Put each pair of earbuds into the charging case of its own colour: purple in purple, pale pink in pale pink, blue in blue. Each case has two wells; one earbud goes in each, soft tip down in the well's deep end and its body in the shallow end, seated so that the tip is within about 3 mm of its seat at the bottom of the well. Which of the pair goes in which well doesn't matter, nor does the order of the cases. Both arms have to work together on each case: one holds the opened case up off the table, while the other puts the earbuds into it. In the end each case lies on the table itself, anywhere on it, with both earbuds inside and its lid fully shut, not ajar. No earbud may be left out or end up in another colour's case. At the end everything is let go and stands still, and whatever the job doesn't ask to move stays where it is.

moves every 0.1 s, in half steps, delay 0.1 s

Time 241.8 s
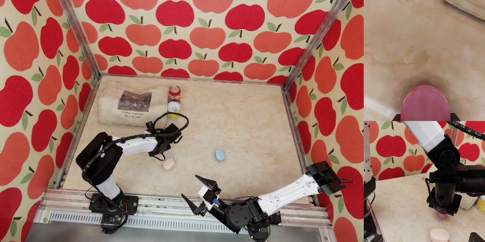C557 R509691307419505559558488581077 L471738365483589543589495544040

R498496498 L477518487494496506500
R498496500 L475518486495496508500
R500496500 L475518486495496508500
R500496498 L475518486495496508500
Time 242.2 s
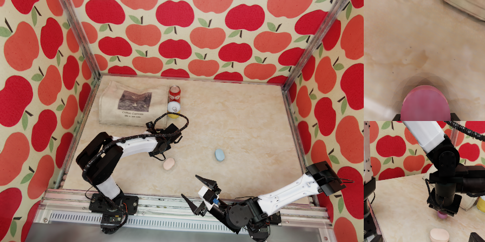C557 R509691307419505559558488581077 L471738365484589543589495545040

R500496500 L479514489494498506500
R500496500 L486508493496498504500
R500496500 L492502497
R500496500 L494502494
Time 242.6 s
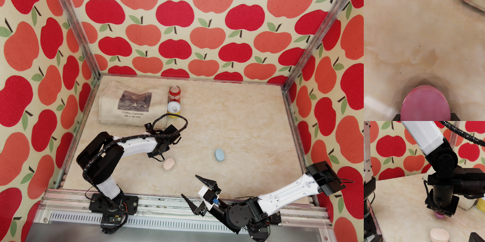C557 R509691307419505559558488581077 L469740364482589542589497546040

R500496500 L496502494
L496502494
L496502496
L498502496
L498502496
L498502496
L498502496
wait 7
L500500498498500500523
L500502498498500500523
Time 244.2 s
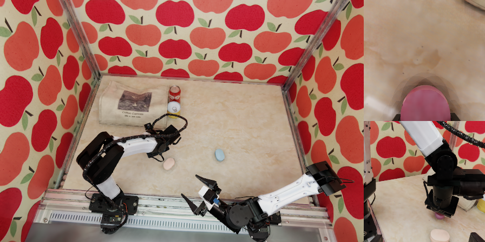C557 R509691307419505559558489581077 L468740364480589542589498546044

L502500500500500500515
L513494509
L515494511504500496500
L515494511504500496500
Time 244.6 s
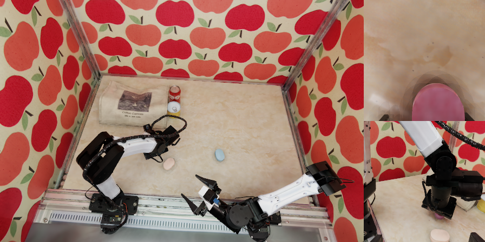C557 R509691307419505559558489581077 L467741362478589539589501546062

L510482503508502494500
L506470496509504491500
L488442475511508487500
L467420454511510485500
L440406438507512490500
L421408429504512496500
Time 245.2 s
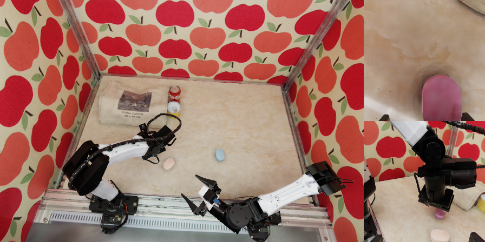C557 R509691307419505559558489581077 L464732359486588546589491545062

L412414433502508498500
L406420442502504498500
L423440457502500500500
L446454469504502500500
